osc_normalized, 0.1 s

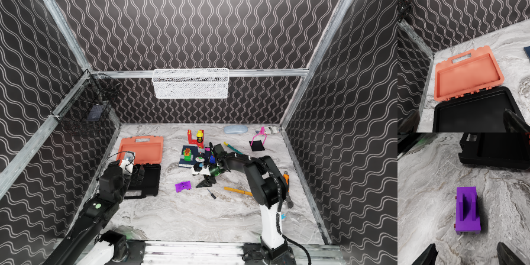R 304 -3 58, -23 82 -53, 97 26 -2, 66. L 294 286 221, 91 12 -39, -3 -93 -36, 94. Camera -82 -44 870, 66 4 -75, 3 -100 -3

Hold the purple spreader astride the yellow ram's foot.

[0.000, 0.000, 0.000, 0.000, 0.000, 0.000, -0.40, 0.000, 0.000, 0.000, 0.000, 0.000, 0.000, -0.99]
